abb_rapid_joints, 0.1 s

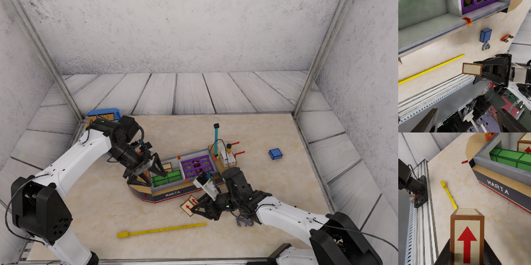R joints 35 72 29 -2 -41 0, 188 -41 109, 8 85 -51, 81 -35 -47, 30. L joints -21 98 89 -82 43 -23, 247 92 205, -24 -64 -73, 13 -77 63, 66. Camera -136 -49 865, 66 -1 -75, -2 -100 -1
T_ROB_R: MoveAbsJ [34.7,71.6,29.2,-1.5,-41.4,0.4], vmax, fine, tool0;
T_ROB_R: g_MoveTo 29.8;
T_ROB_L: MoveAbsJ [-20.5,97.6,89.2,-81.8,43.3,-22.8], vmax, fine, tool0;
T_ROB_L: g_MoveTo 66.0;

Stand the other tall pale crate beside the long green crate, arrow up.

T_ROB_R: MoveAbsJ [33.2,76.3,26.8,12.5,-50.3,-4.4], vmax, fine, tool0;
T_ROB_R: g_MoveTo 19.3;
T_ROB_L: MoveAbsJ [-23.6,97.3,85.8,-76.9,46.2,-27.6], vmax, fine, tool0;
T_ROB_L: g_MoveTo 65.0;
